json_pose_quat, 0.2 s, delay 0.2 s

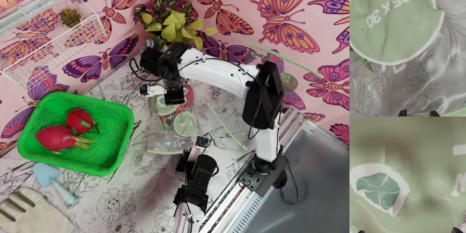R 412 -259 114, 9 -15 -98, 75 -64 17, 70. L 237 -152 36, 60 -51 -61, -78 -55 -30, 18. Camera 163 7 749, 27 -29 -92, -73 -69 1
{"right": {"position": [0.412, -0.259, 0.114], "rotation": [0.089, 0.906, 0.414, 0.008], "gripper": 0.070}, "left": {"position": [0.237, -0.152, 0.036], "rotation": [0.072, 0.767, -0.467, 0.433], "gripper": 0.018}}

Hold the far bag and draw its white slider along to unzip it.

{"right": {"position": [0.398, -0.258, 0.088], "rotation": [0.066, 0.906, 0.418, -0.033]}, "left": {"position": [0.210, -0.180, 0.033], "rotation": [0.071, 0.767, -0.463, 0.439], "gripper": 0.015}}
